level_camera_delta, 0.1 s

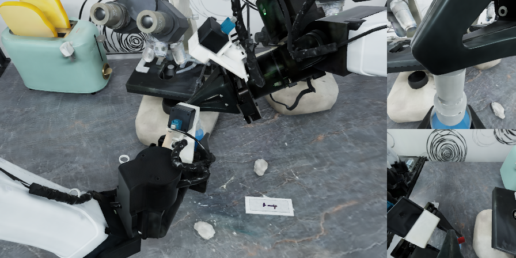R -2 330 342, -90 44 -8, -8 1 100, 0. L -4 415 348, 34 15 93, 94 2 -35, 34. Camera 553, -1 75 66, 100 2 0

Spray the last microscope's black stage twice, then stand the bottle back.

R500512501499501499501 L503496501501501498466
